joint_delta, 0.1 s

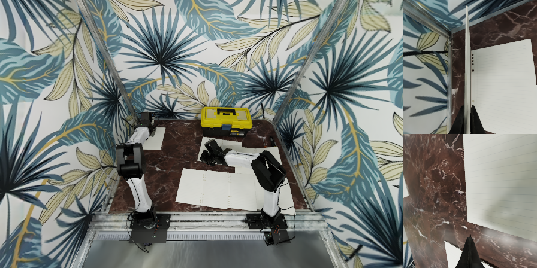R joints 41 111 69 -10 -8 62, 345 35 45, 34 51 -79, -19 -78 -59, 0. L joints 6 115 91 -24 -18 23, 527 414 123, 58 37 -72, -3 -88 -48, 9. Camera -137 46 906, 63 -1 -78, 0 -100 1

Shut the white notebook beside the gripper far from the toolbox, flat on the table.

R500500500500500500501 L455527447584410499522
